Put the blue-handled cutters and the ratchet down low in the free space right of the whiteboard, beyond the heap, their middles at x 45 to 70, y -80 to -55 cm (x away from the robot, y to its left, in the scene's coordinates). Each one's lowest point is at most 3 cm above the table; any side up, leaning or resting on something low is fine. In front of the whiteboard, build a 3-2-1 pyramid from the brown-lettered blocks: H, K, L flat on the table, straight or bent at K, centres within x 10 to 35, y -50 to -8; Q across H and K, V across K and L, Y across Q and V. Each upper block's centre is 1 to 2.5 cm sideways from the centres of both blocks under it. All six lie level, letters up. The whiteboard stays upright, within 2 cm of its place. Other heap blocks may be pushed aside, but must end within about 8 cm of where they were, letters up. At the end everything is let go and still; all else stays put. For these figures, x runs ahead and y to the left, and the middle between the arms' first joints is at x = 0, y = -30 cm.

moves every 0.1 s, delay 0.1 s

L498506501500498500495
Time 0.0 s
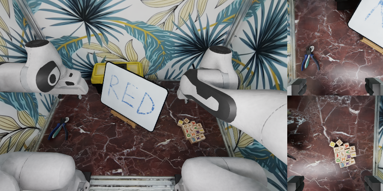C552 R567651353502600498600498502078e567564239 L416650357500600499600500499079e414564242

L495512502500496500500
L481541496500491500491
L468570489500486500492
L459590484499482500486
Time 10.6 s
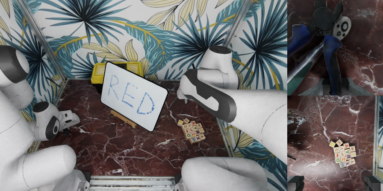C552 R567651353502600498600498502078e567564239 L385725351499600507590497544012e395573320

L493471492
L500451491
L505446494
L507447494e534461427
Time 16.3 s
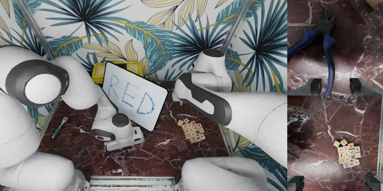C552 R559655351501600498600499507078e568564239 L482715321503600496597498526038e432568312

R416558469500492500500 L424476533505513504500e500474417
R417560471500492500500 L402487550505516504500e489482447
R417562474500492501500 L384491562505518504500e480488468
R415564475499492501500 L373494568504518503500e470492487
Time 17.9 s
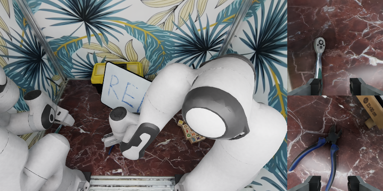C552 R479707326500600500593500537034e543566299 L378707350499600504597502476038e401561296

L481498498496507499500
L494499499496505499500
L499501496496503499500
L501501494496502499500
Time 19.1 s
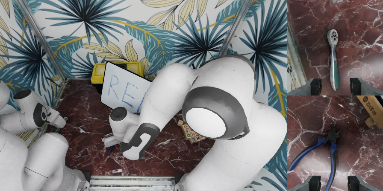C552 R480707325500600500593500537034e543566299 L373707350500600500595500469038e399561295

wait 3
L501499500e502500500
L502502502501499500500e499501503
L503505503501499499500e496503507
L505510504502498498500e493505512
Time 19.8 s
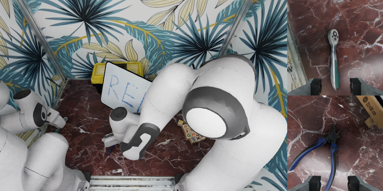C552 R480707325500600500593500537034e544566299 L373707350500600500595500470038e399561296

L506515505502498498500e490507518
L505520504502497498500e487510524
L503523503501497499500e487512528
L500524502e488513530
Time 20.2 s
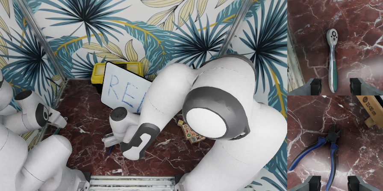C552 R480707325500600500593500537034e544565299 L374709350501600500596499472038e399562298

L497522501500498501500e490513529
L496518501e493511525
L496513502e494509519
L497510503
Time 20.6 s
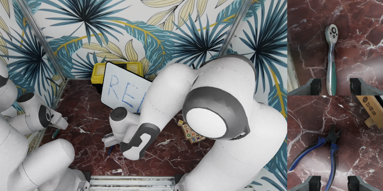C552 R480707325500600500593500537034e544565299 L374713349502600498597498474038e397564303

L497507503
L497506503
L498506502
L499506502
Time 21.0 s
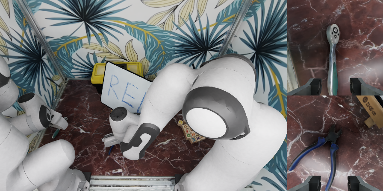C552 R480707325500600500593500537034e544565299 L374714350501600499597499475038e397565305

L500505501
L500503501
hold
hold
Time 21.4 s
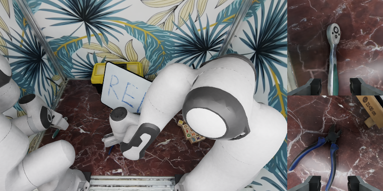C552 R480707325500600500593500537034e544566299 L374716350501600500597499475038e396566307

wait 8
R495508503500499500500 L498511501
R491515505500498500500 L497522503500501501500
R488541508500497500500 L496532503
R484565510499496500500 L497540502
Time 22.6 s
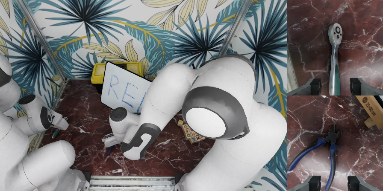C552 R480707326500600501593499537034e542567300 L373717350500600501597500475038e395567309

R487564507498497500500 L497534502
R491555505497498500500 L497526502
R495538502 L499513501
R498524501 L501503500
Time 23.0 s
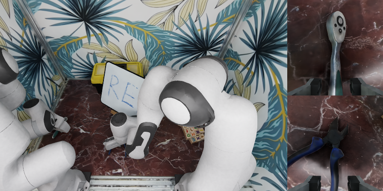C552 R478721326500600500592500539034e534574309 L372725350500600500597500475038e391572317

R497514501
R496510502 L502499500
R496508503
R496508503
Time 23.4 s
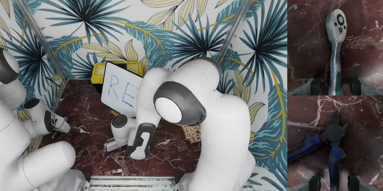C552 R479723326500600499592500539034e532576311 L372725350500600500597500475038e391573318

R497508504
R497508504
R497507503
R497506502
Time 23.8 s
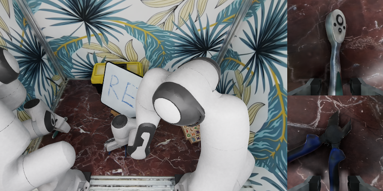C552 R478724326500600500592500540034e531577311 L373725350500600500596500474038e391573318

R497504501
R498502500
hold
hold
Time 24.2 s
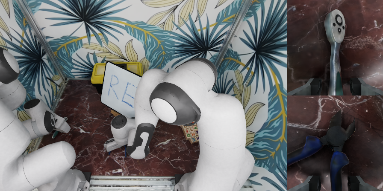C552 R478726327500600500591500540034e530578312 L373725350500600500596500473038e391573317

hold
hold
hold
hold
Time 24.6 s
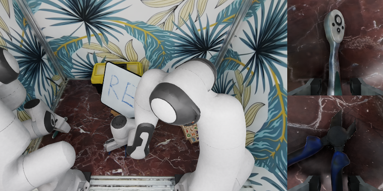C552 R477726327500600500591500540034e530578312 L373725350500600500596500474038e391573317

hold
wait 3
R501498500500500500465 L500500500500500500462
R501498500500500500465 L500500500500500500462
R501498500500500500481 L500500500500500500476
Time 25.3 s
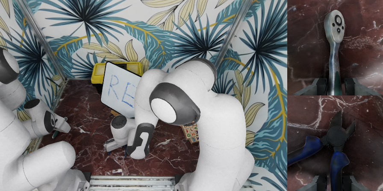C552 R477726327500600500591500540016e530578312 L373725350500600500596500474019e391573317

R501498500500500500487 L500500500500500500486
R501498500500500500487 L500500500500500500486
R501498501500500500487 L499500500500500500486
R503489501 L501487498
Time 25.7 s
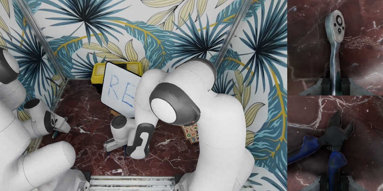C552 R477726327500600500591500540013e530578312 L373725350500600500596500474014e391572317

R505480501 L503473495
R508453498 L505452495
R511430496 L506433495
R511438498 L516435497500498500490
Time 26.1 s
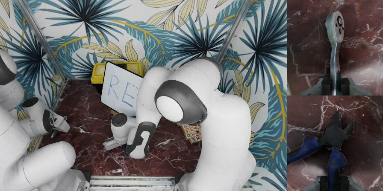C552 R477720327498600499592502539013e534575310 L374719350500600500596500474013e395569311

R513456500502499497490 L525444497500496500490
R527452494502504497490 L551468499500494500490
R538440485499508497490 L574488503499491500490
R553423485499512498490e550470359 L590498507499489499490
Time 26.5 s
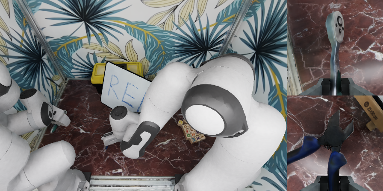C552 R479705326498600499594502535013e545565297 L382705351499600501597502477013e406560296

R567410487502514498490e565482332 L595500509499488499490
R575404487504516498490e576501322 L594499508500488499490
R578403485505517500490e584523325 L592497505500488500490
R579408493506519502490e580541342 L591497498500487500490
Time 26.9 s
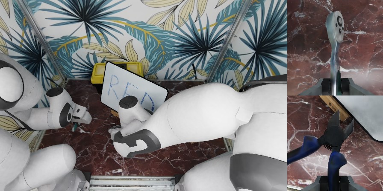C552 R494687323503600494598498520013e557559266 L411706353499600500599501487013e415559294

R578413502508519504490 L591497492500487500490
R580429512507515506490 L590498481500487500490
R584449515504510506490 L588499473500488500490
R587478527501505505490 L586501465500487500490
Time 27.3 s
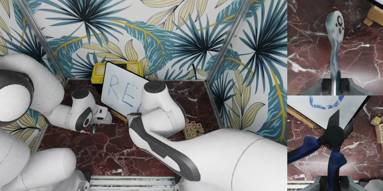C552 R517664325502600498600498499013e572568232 L439706349499600500600501499013e422559293

R586498537498502504490 L584503460500487500490
R582515547495501503490 L583504452500487500490
R578524555494500503490 L585506448499487499490
R573532566494499503490 L580510453499488498490
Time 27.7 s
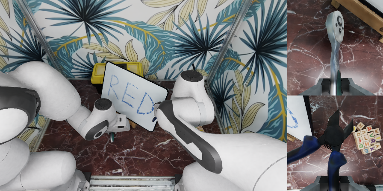C552 R547663337499600500600501492013e570571228 L467706333497600502599503512013e429560291

R569536574493499503490 L576513459498488497490
R564539581493504503490 L561528472497490497490
R560542586493509502490 L549543482496492498490
R555547590495515501490 L530549494495494499490
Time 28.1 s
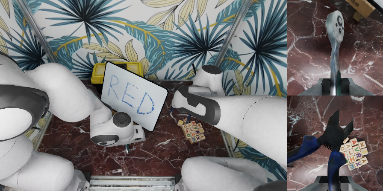C552 R566670352498600499599502487013e565562249 L483709322499600504598500519013e433562297

R551550591496519501490 L518551502495496500490
R546553593497522500490 L509538501496497501490
R542555594497524499490 L506524497
R538557594498524499490 L507512497
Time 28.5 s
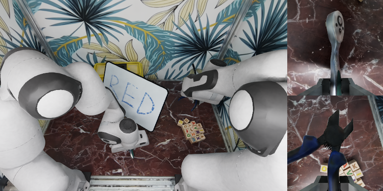C552 R581681375497600499595503468013e569559283 L487720319499600500597501523013e442570309

R536558594498524499490 L508505499
R536559597499524498490 L508502502
R537560600499524498490 L507502504
R534557591500522498490 L506502504
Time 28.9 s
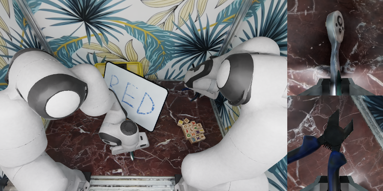C552 R592694398498600499583502445013e575568310 L487722318498600500597502524013e445571310

R529554582500520498490 L506502504
R520556561500515499490 L506502503
R513557545499510499490 L504502502
R506554530499505500490 L503502500
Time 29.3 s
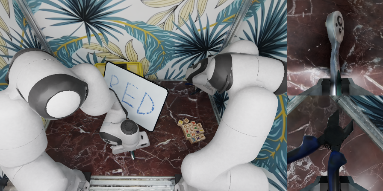C552 R602708417500600500572500430013e579582329 L488721319499600500597501524013e445571311

R502550521 L501502500
R499536511
R497523503
R497512502
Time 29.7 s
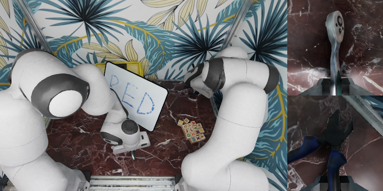C552 R603720421501600499570499429013e580591337 L489722319499600500597501524013e446572311

R497505503
R497504503
R497504503
R497504503
R497504503
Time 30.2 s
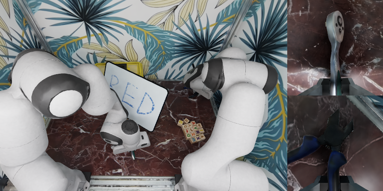C552 R603722421500600499570499428013e580592338 L489722319499600500597501524013e446572312

R497504503
R498504502
R500504502
R501503501
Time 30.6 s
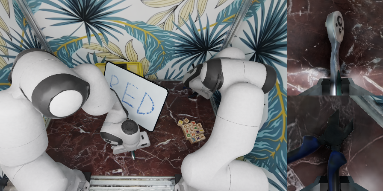C552 R602722421500600500569500427013e580592338 L489722319499600500597501524013e446572312

R502501502
R502500502
R501499502
hold
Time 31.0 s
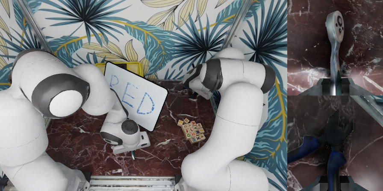C552 R602723421500600500569500427013e580593338 L489722319499600500597501524013e446572312

hold
hold
hold
hold
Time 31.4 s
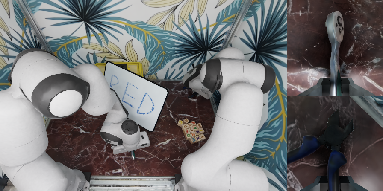C552 R602722421500600500569500428013e580593339 L489722319499600500597501524013e446572312

R500504500 L499503500
R500508500 L499507500
R500508500500500500524 L499507500500501500531
R500506500500500500524 L500507499500500500531
R500503501501500500523 L501507498500500500529
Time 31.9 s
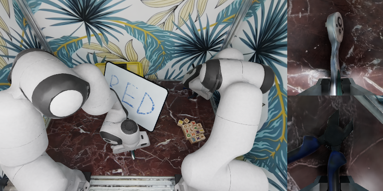C552 R602724421500600499569499428034e580594339 L489722319500600500597500523036e446572311

L501507498500499500507
R500502500 L501507498
R500502499 L501507498
R500503498 L501507498
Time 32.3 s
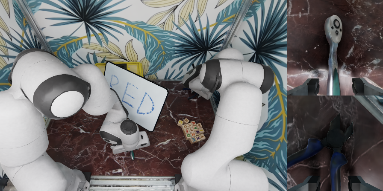C552 R602724422500600500569500428036e580594339 L489722319500600501597500523044e446572311

R499502498 L501506499
R499502498 L501504499
L500502500
hold
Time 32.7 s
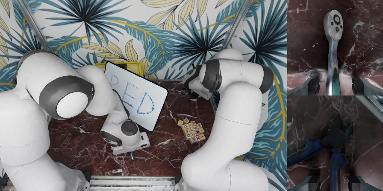C552 R602725422500600500569500428036e580594339 L489724319499600500597501524044e448573312

hold
R498486494 L495486500
R496473489 L489473500
R495454486 L486453502
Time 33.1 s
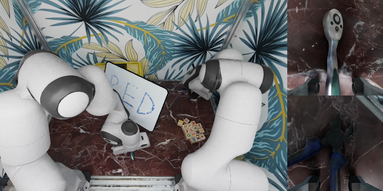C552 R602724422500600500569500428036e580594339 L489724318500600499597500524044e447573312

R494437483 L479437504
R494445485498499501500 L467441512503504503500e451454413
R495459486497497501500 L454451518504506505500e467462403
R488460465497489500500 L431464534504508506500e477471411
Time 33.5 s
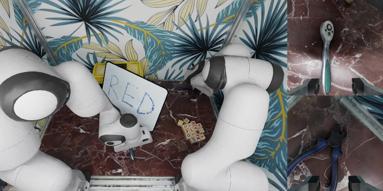C552 R602712421500600502570502428036e579586333 L492712320505600497596496526044e437566304

R481456444497482500500 L415473548503509506500e481480428
R472451421497475500500 L403470557503510506500e483485427
R465446407497470500500 L397466561502510505500
R463444399498467499500 L396460552501510505500e485492424
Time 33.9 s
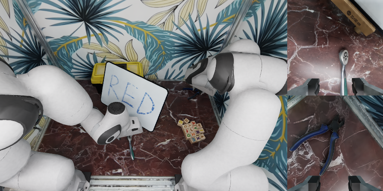C552 R597703410498600501581502441036e577576323 L476704333503600499598497521044e431560288

R463444396499466499500 L400455540501510504500
R464446396499465499500 L408448523501510503500
R464448397500464499500 L414443510500509502500
R459452398499462499500 L419443504500509501500
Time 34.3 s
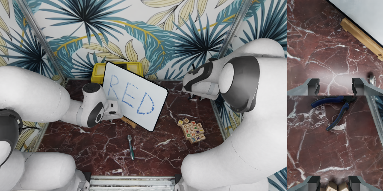C552 R586689386497600499596503472036e572562298 L449692350501600500599499513044e426558273

R455456400499461499500 L421444501500508501500
R446463406500466499500 L419448502500509502500
R440469411501472499500 L417451503499509502500
R432478420501482499500 L423456504498509501500
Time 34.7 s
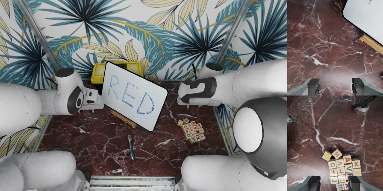C552 R571678361497600497600503509036e567558268 L426675355500600502600500506044e424560255

R427486427501490499500 L429461504497508500500
R420499443501496499500 L452474502497507500500
R416510456 L473486501496506499500
R412523465500501498500 L490495497496505499500
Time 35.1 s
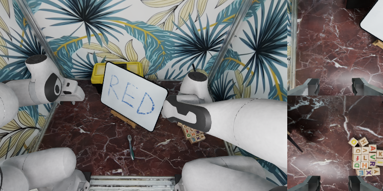C552 R547675344497600498597503523036e566561246 L406664359499600504600501501044e425562251

R410532472 L498500494495504499500
R412541471499502498500 L499502493495503499500
R413548469497502498500 L499503492496503499500
R413558464497502498500 L499502492496503499500
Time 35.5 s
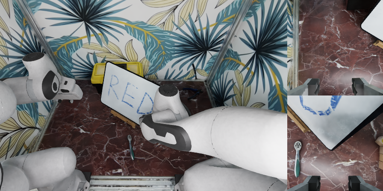C552 R521682335498600502597501525036e565560252 L405663360499600504600502500044e425561252

R413567459496502499500 L499502492496503499500
R425569462496502499505 L498501493497502499500
R436567467495502500505 L498501496
R455546478494504502500e470519593 L499500498
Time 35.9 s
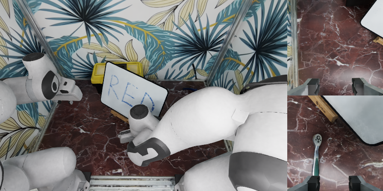C552 R499697324502600505596497527038e554559274 L405664359499600501600501498044e425561252

R468528485494504502500e481515560
R481515493496504501500 L502499500
R491506499498503500500 L502499500
R496502501 L502499500
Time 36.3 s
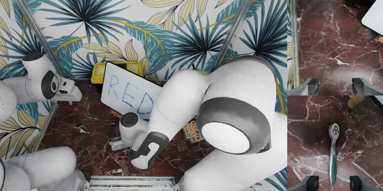C552 R489706319499600500597501526040e548562292 L404664358499600500600501497044e425561252

R499502501
R500502501
R500502501
R501502501
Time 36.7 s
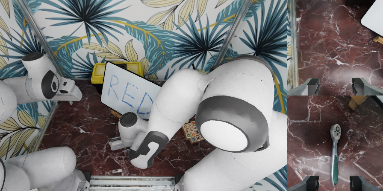C552 R489706319499600500597501525040e548562293 L405664358500600500600500497044e425561252

R501502501
hold
hold
hold
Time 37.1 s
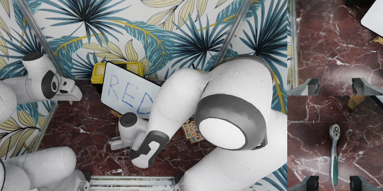C552 R489706319499600500597501524040e547563293 L405663358500600500600500497044e425561252

hold
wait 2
R497509501
R494518502
R495542502500499499500
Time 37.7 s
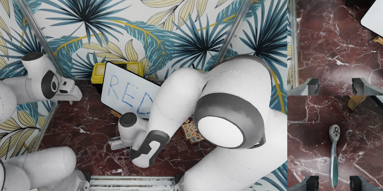C552 R489707319500600501597500524040e546564295 L405663358500600500600500497044e426561252

R495563502
R495561502497499501500
R495552502496499501500
R495530498497500502500
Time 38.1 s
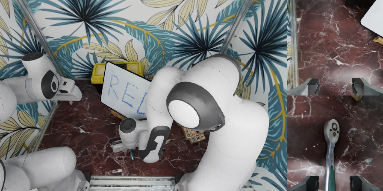C552 R490720321502600502597497526040e538571305 L405663358500600500600500497044e426561252

R495511494499500503500
R495500493499500504500
R495497493499500503500
R495497493499500503500
